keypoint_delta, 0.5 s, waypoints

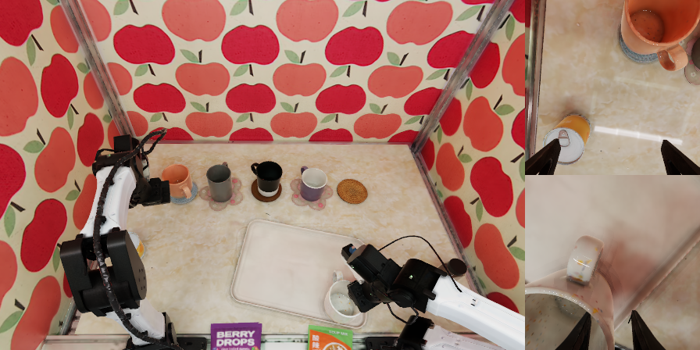R 266 802 259, -12 96 25, 89 -1 46, 40. L -305 721 479, -5 96 28, 98 0 19, 92. Camera 879, 2 78 63, 100 -2 0

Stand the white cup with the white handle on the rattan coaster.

R499496501534500519464500483 L500500500505500501496500499
